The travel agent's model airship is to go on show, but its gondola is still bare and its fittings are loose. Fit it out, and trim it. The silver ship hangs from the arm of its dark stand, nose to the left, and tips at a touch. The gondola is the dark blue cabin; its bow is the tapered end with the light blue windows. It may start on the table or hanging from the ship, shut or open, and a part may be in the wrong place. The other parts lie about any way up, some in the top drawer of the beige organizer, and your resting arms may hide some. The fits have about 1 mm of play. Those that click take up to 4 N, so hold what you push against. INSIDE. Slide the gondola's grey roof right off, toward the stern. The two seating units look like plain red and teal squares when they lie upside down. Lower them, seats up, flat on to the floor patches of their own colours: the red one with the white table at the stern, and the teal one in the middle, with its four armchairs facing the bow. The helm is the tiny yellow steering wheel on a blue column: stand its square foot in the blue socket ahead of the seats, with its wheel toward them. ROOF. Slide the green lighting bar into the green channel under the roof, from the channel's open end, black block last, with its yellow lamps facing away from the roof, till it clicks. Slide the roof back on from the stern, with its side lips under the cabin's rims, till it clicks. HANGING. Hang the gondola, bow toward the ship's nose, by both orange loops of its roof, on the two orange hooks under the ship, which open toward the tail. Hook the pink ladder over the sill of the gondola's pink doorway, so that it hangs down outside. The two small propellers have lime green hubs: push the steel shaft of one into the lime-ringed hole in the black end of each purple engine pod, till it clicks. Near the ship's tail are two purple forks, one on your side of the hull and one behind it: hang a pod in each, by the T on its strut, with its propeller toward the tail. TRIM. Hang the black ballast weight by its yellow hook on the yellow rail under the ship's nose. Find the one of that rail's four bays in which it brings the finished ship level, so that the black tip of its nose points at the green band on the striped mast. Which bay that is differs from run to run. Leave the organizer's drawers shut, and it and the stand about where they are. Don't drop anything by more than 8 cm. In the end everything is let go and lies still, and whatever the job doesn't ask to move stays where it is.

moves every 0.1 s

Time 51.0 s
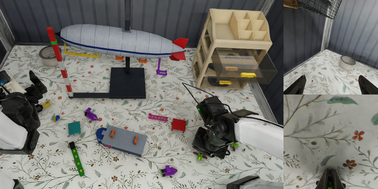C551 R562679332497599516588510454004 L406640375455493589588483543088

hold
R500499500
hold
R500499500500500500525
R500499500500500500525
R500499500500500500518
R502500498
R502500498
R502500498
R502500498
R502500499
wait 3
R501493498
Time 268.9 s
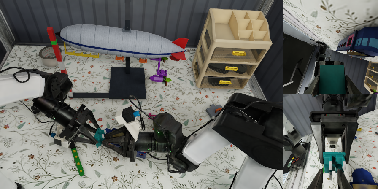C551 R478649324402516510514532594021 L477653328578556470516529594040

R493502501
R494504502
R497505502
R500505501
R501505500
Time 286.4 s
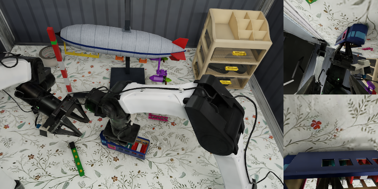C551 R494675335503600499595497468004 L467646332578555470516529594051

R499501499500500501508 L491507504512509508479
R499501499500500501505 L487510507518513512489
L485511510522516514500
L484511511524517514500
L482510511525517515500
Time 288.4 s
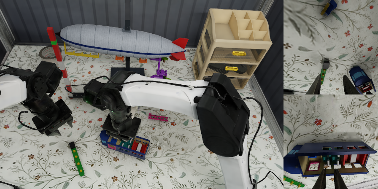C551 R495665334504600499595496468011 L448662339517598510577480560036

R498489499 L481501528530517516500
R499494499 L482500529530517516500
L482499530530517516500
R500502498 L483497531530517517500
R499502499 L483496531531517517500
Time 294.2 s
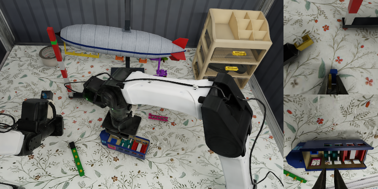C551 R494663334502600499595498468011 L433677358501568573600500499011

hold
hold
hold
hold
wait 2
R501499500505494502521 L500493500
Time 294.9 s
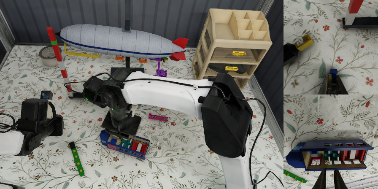C551 R494663334502600499595497468015 L433677358501568573600500499011

R502498500510488505521 L500485500
R502494501514483507512 L500478500
R496482507519481512500 L501473502
R491476512522480515500 L501479504
R491478513522479515500 L501488502
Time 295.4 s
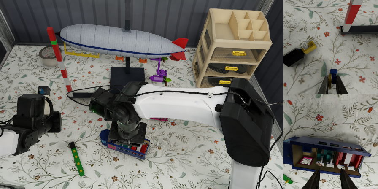C551 R497666331498600509599503485032 L433671358501567574600499499011

R491481513522479514500 L501496500
R491482513522479514500 L501495501
R489480513523479514500 L501493503
R488478513523479515500 L501492504
R487477513523479516500 L501492505
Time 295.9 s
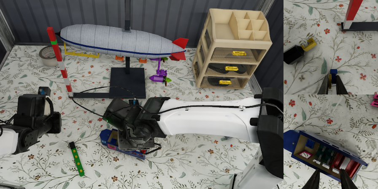C551 R499664331482595527598514515032 L433671357501569572600500499011

R487476513523479516500 L501493504
R486476513523479516500 L501496502
R485474513523479516500
R485473512523479516500
R485472512524479516500
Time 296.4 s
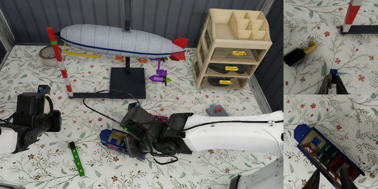C551 R500663330464585537588519543032 L433670357501569573600500499011

R485471512523479517500 L512496495497505495490
R485471511523479517500 L523493490494510490490
R485469511523479518500 L532491485491515485490
R485468509523478518500 L536493481488517483490
R484467508523477519500 L539498476485518483490
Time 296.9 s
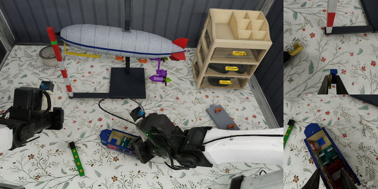C551 R501663330446573541573517566032 L441665355519571568598487486011

R484465508523477519500 L540499473483519482490
R484464507523477519500 L540498472484520482490
R485463506524476519500 L540496472484520482490
R485462504524476519500 L541496472484520482490
R486462503525475519500 L541496472484520482490
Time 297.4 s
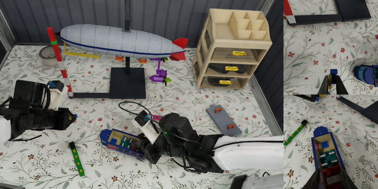C551 R502661330429559538553511584032 L454661349547573550588463470011

R486461501525475520500 L542496471484521481490
R488462501526475519500 L541495471484521481490
R489464499526474518500 L541493471485521481490
R490465498526474518500 L541492472485521481490
R491465497526474518500 L540491472486521481490
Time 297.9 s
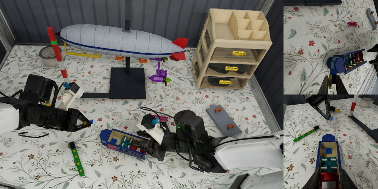C551 R502659330414543527530499595032 L469657341571566524569440459011

R492466495526474518500 L539490472485521480490
R493466494527474518500 L538488472486520480490
R495466494527474518500 L538487472485520480490
R496468493527475517500 L535487473486519481490
R497469493525477516500 L530488476487517482490
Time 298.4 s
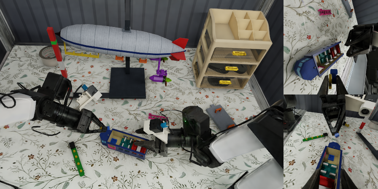C551 R502656329404527511506484599032 L482653334586551498545422456011

R497470493523479514500 L524490479489514484490
R497471496519485512500 L516493484491510488490
R497472498518487511500 L514493487493509490490
R498477499516489510500 L513493489494508491490
R499480501514490508500 L513494489494508492490
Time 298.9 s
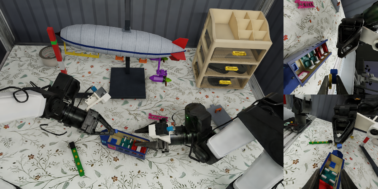C551 R502653327402518499493472596032 L488651330590540485531415458011

R499481501513491508500 L511496488494507492490
R499481501513492508500 L510497489494506493490
R500484501512492507500 L509497490494506493490
R500484502511493507500 L510497491494506493490
R500483503511494507500 L508498492494505494490
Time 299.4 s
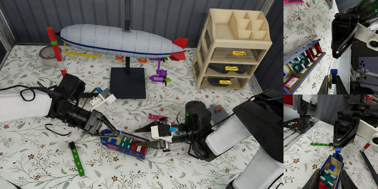C551 R502652326401515493488465593032 L491649328591535478524412459011

R499485502509495506500 L505499494495504495490
R500485502508496505500 L503499495495503496490
R500486503508497505500 L502500495496502497490
R500486504507498504500 L501500495496502497490
R500488503506499504500 L501501494496502497490
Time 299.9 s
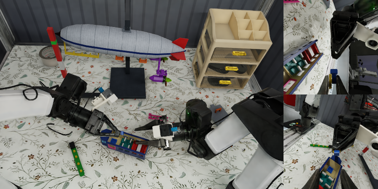C551 R502650326401512490486461591032 L492649328592532476521411460011

R499491501504499502500 L501502495496502498490
R500494500503499502500 L500502496497501499490
R500496501 L500501497
L499501498
L499501498
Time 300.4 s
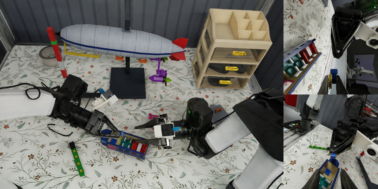C551 R502648326401510489486457589032 L493649327592530474519409462011

L499502498
L499502498
L499502498
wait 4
R493501500
R486502500499501500500
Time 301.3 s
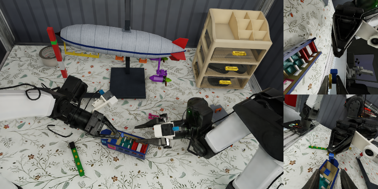C551 R502648327401510490486456589032 L492649326592530474519409463011

R482502501
R482503500497502499500
R485502502497503500500
R490502502497503500500
R491504502497503499500
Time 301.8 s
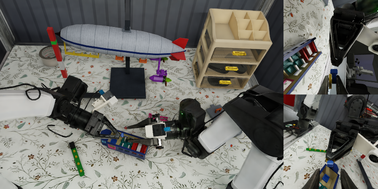C551 R497648327401510490487457589032 L492649326592530474519409463011

R491502501497503499500
R489502500498502500500
R488503500497502500500
R490503501497502500500
R493502501497502500500
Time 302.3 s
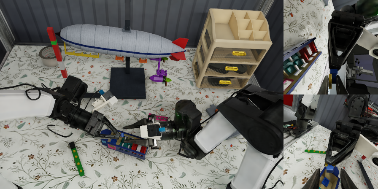C551 R494649327401510491487457590032 L492649326592530474519409463011

R496501501
R497502500
R497503499
R497503499
R498503499
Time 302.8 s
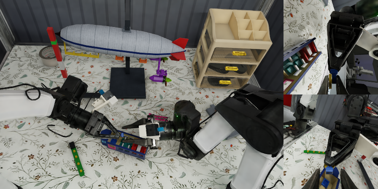C551 R493649327401510492489458590032 L492649326592530474519409463011

hold
hold
hold
hold
R499500499
R498501498
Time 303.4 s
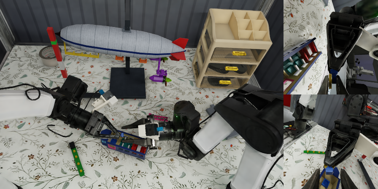C551 R492649327401510492489459591032 L492649327592530474519409463011

R499501498
hold
hold
hold
R500500500500500500475
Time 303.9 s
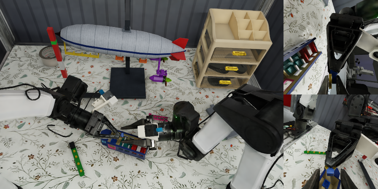C551 R492649326401510492489459591025 L492649327592530474519409463011

R500500500500500499475
R500500500500500499488
hold
hold
hold
hold
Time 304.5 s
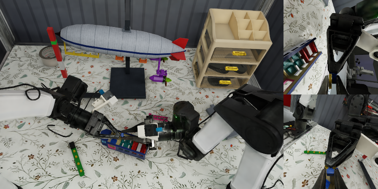C551 R492649327401510492489460591011 L492649327592530474519409463011

hold
hold
hold
hold
hold
L500499500500500500517
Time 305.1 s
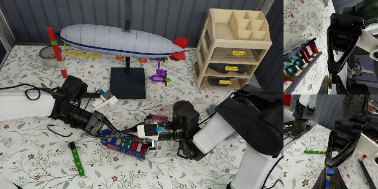C551 R492649327401511492489460591011 L492649327592530474519409462012

L500499500500500500517
L500499500500500500515
hold
R500498500
R500498500
R500498500 L495498502
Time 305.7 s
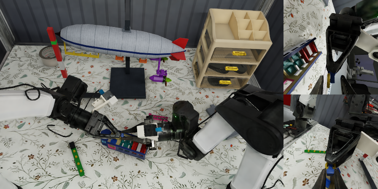C551 R492650327401511492488460591011 L492649326592530474519409463027

R500498500 L490496503
R500498500 L484493506
L480490510
R500496498492500500490 L475487510504501498483
R500493497483499499490 L471488506506502497483
